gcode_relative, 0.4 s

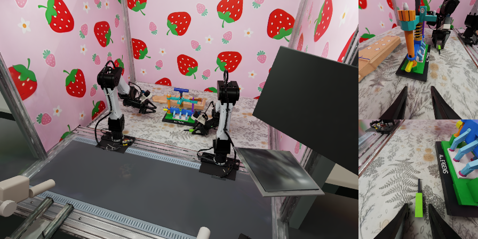R 207 -111 13, -8 82 -56, 100 9 -1, 41. L 261 181 81, 24 -91 -34, -97 -26 1, 44. Camera -871 -350 872, 78 25 -58, 30 -95 0

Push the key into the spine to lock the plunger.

T1 G91 G1 X0.0 Y0.0 Z0.0 A0.3 B0.0 C-0.1 S0.0
T2 G91 G1 X0.0 Y0.0 Z0.0 A0.0 B0.0 C0.0 S45.0
